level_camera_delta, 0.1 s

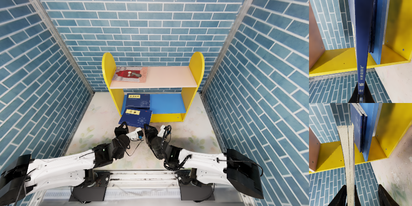R -45 593 292, -50 21 84, 4 97 -22, 48. L -176 577 314, -5 18 98, -4 98 -18, 5. Camera 801, 1 77 64, 100 -1 0

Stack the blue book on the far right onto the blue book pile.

R491485509504498505457 L501501500500501501495
